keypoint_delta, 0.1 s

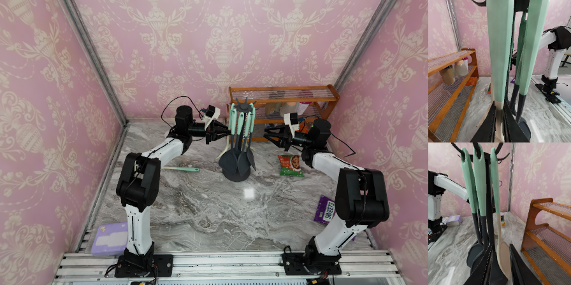R 214 590 535, -97 0 25, 25 1 97, 27. L 64 585 539, 100 1 -5, -5 -4 -100, 11. Camera 857, 1 77 63, 100 -1 0

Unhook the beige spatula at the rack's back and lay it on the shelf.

R500500500501500504499500496 L484486502502499517500498495
